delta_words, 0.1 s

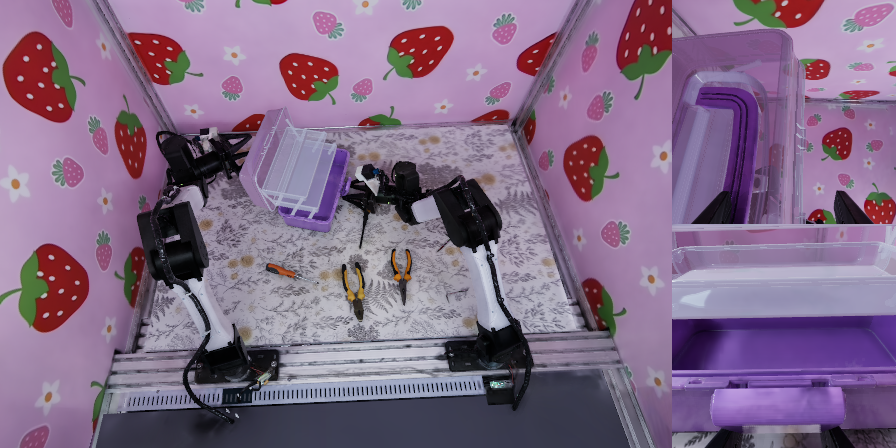R 13 923 636, -95 18 24, 24 1 97, 45. L -250 761 673, 80 6 60, 5 -100 4, 59. Camera 971, -2 87 49, 100 3 0

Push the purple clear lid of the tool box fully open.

R close 10 L right 3 up 2 near 4 tipaway 1 cw 1 open 1
